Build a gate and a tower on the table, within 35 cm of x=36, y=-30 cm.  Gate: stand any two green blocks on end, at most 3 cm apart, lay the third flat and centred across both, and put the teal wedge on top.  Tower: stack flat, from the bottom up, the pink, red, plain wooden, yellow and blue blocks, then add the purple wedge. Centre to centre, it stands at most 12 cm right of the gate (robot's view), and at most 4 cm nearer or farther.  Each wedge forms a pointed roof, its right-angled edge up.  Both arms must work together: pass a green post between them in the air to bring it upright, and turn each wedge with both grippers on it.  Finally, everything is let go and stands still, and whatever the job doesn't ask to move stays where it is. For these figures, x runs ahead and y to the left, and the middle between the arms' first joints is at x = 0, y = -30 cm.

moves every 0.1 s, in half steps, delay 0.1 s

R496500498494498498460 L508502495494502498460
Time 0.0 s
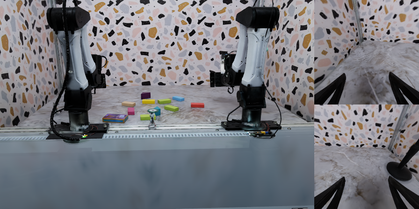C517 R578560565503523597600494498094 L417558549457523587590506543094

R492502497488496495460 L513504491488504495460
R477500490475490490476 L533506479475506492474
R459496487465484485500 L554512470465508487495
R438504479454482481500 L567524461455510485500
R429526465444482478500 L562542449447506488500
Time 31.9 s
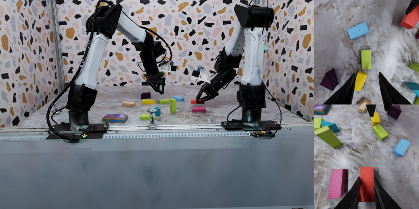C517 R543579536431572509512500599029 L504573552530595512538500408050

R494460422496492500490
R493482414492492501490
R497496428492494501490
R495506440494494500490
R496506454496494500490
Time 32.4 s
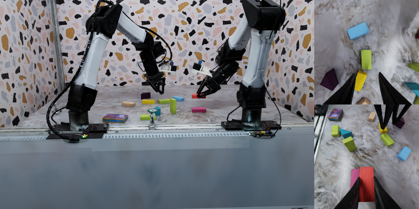C517 R543572525431572507509499600029 L504573552530595512538500408050

R495508458498494500490
R496504470
R496508476
R497510482502496502490
R497514482
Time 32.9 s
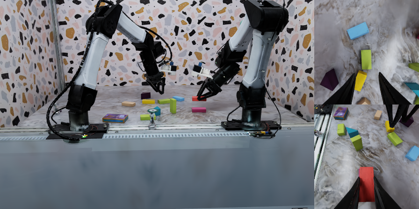C517 R542574520431572503506501600029 L504573552530595512538500408050

R497512486504496502490
R495512490504494502490
R496512494504494502490
R496510496504496502490
R498510494
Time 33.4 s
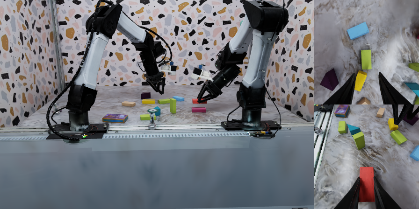C517 R543576519431572503505501600029 L504573552530595512538500408050

R497506492
R497506492
R497504492
R497504492
R498502494
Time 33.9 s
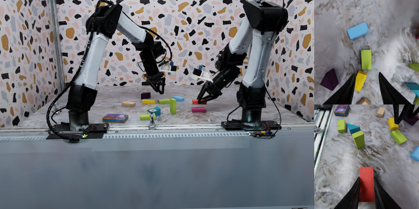C517 R543577519431572503504500600029 L504573552530595512538500408050

R498500496
hold
hold
R498496500
hold
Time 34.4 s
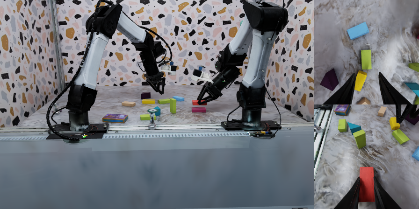C517 R542577518431572503504500600029 L504573552530595512538500408050

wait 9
R500508498 L502518502
R500516498 L502534504
R500518498 L502534504
R500520500 L504540502
R500520500 L504540500
R500522500 L504542500
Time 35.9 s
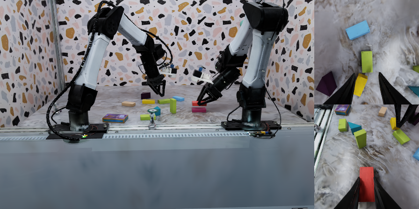C517 R542579518430572503504499600029 L505576553530595512538500408050

R500518500 L502536500
R500516500 L502530500
R500514500 L504526500
R500514498 L502530498
R502516496 L502532496
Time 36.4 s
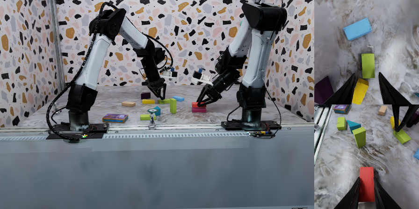C517 R542580518430571504504499600029 L505580554530595512538500408050

R502514496 L500532496
R502512496 L500528496
R502512498 L500522496
R502512498 L498518494
R502510498 L498516494
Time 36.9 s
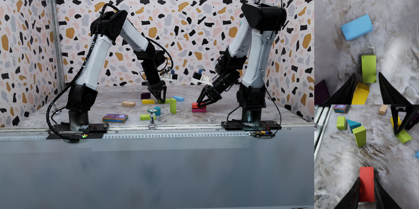C517 R542581518430572503503499600029 L506583554530595513538500408050

R500504498 L498514494
L495516492
L497512492
L498508496
hold
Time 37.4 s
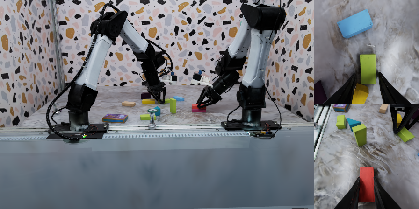C517 R542582517430572503503500600029 L505585554530595512538500408050

hold
hold
hold
hold
R500500502500500500523 L500502498500498500460
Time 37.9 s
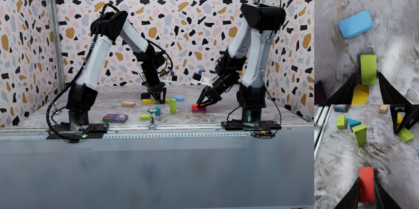C517 R542582517430572502504500600029 L505585554530595513539500408050

R502500502500500500523 L500500498500498500460
R502500502500500500520 L500500498500500500468
L500500498500500502472
L500500498500500502472
L500498498500500500472
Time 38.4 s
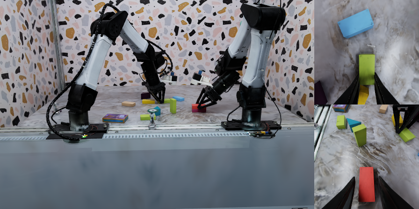C517 R542582517430572502504500600050 L505585554530595513539500408029

R502488502 L500488498
R504476502 L500476498
R502452504498500504500 L500452498500502496490
R501426510498500506500 L500426496497504492490
R486416521493502515500 L499416490494508478490
R472420526486504521500 L503408490493512462490
R462432527478504524500 L505410482492516450490
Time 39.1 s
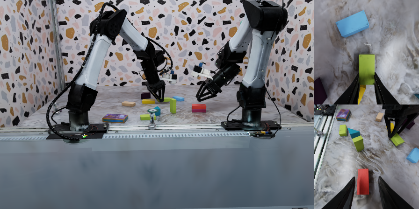C517 R541572521428569502504501600050 L505581552532594509538496407029

R454440532474506526500 L498422474490518449490
R450440534474506526500 L501428466490520445490
R447438536476506528500 L509424465492522442490
R447436538476506528500 L511416465493522440490
R445434542476506528500 L512412469495522438490
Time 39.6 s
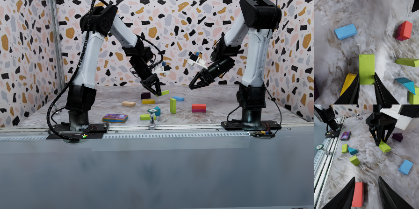C517 R533562528419558497506514599050 L503573546555584497529478407029

R447438542478506526500 L512414469495522438490
R451442540482506523500 L510418471498520442490
R462454529485506519500 L508428479500516454490
R466462525487504519500 L509430481501516456490
R468468523489504517500 L507432487501514458490
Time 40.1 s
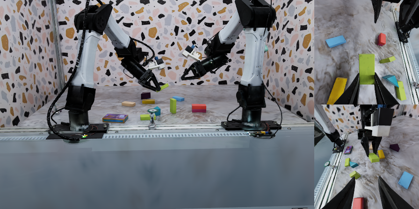C517 R525553534412546493507527596050 L503566540574566486514465407029

R468470523491502517500 L503438488501512458490
R475474518495502512500 L501446492504510468490
R477476516497502512500 L502450494504510470490
R477478514497502514500 L502450498504510470490
R473482512495502514500 L500452498502508468490
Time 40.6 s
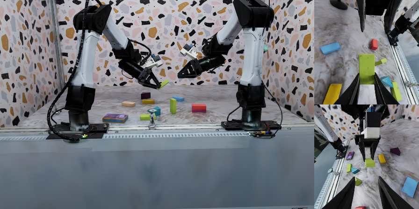C517 R521551537408540492507534594050 L504563537582554481504461408029

R477490510493502513500 L498458498502508470490
R478498506493502511500 L500466498502506476490
R480500504493502511500 L500470500503506482490
R484498501497500508500 L498474502501504484490
R488496503498500506500 L498476502501502486490
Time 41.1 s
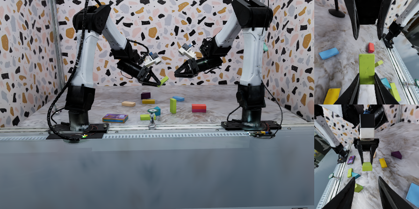C517 R518550538406533492506539592050 L504560537586547479499461408029

R492494505 L496478504501502488490
R494496502 L498482504501502490490
R494500500 L500486502502502494490
R494500500 L500490502
R496500498 L500494502
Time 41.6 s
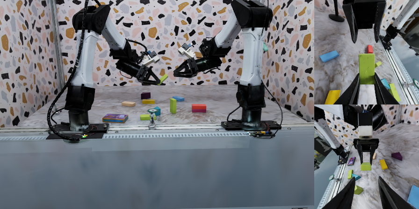C517 R517549538405532493506539592050 L504558537588543478495461408029

L500494502
L500496502
hold
hold
hold
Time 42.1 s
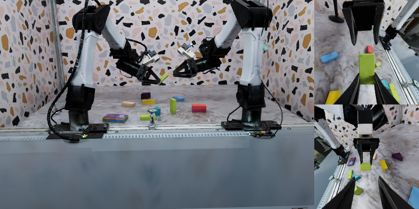C517 R517549538405531492505539592050 L504557537588542477495461408029

hold
R488504497
R475506494502502500500
R465508495
R466508503504506498500
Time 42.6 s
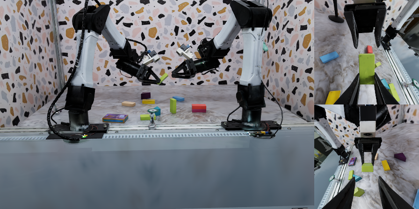C517 R514550536405531490504540591050 L504557537588542477495461408029

R477502516506508498500
R481504519506510498500
R483506519504508498500
R483510515502508496500
R487510515504506496500
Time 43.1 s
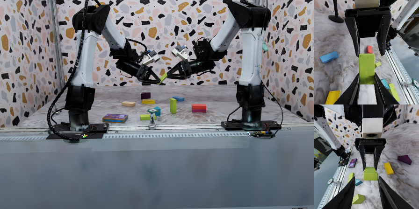C517 R509550535405530490503540592050 L504557537588542477495461408029

R487508515504508496500
R487508515504508498500
R489508515504506498500
R491508515504506496500
R493506515504506496500
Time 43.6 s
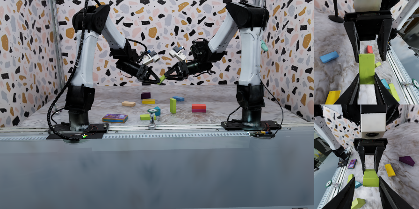C517 R507551535405530490503540592050 L504557537588542477495461408029

R495504514504506498500
R497502516504508498500
R499502516504508498500
R499502514504506498500
R501504514504506496500
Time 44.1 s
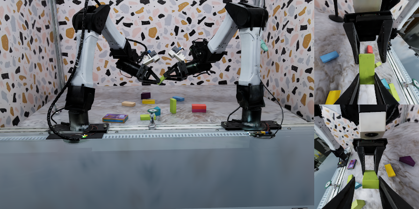C517 R506552535405530491504540591050 L504557537588543478495461408029

R501504512504504498500
R501502510
R500500506
R500498504
R500496504
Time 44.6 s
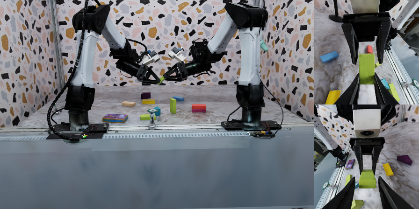C517 R506553536405532493506540592050 L504557537588543478495461408029

R500496502
R500496502
R500496502
R500496502
R500496502
R498496502
R498496502
R498496500
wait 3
R500498500500500500460
R500500500500500500460
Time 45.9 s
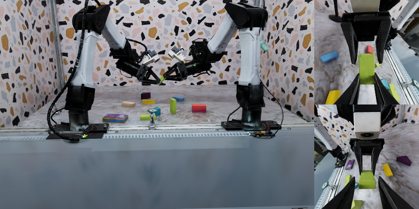C517 R506552537405532493506539592041 L504557537588543478495461408029

R500500500500500500468
R500498498500500500472
R500498498500500500472
R500498498500500500472
R500498500
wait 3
L500500502500500500522
L500500502500500500522
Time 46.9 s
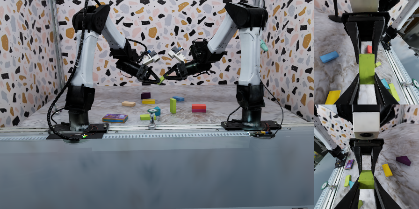C517 R506552537405532494507538592029 L504557537588542477495461408029

L500500502500500500520
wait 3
L488498501
L478494504
L457488509504502506500
L438484509507508512500
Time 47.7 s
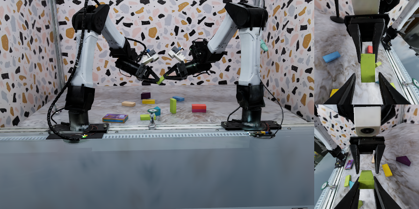C517 R506552537405532494507538592029 L502556538588543479496462407049

R508500497502496496490 L436498501512516521500
R514500495505492492490 L439522491514524531500
R537498489513484483490 L440552478511528539500
R559500479518478475490 L434568475511530543500
R580504468518474471490 L424566482513530545500
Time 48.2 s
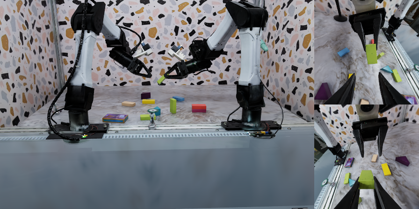C517 R508551538407537491505534594029 L492552543580557481492478403049

R591512453516472469490 L421562486515530545500
R594524439514470467490 L421560488515530545500
R593528433513468465490 L421562488515530545500
R583532431517466463490 L421562488515530545500
R575530432519464462490 L419560492515530545500
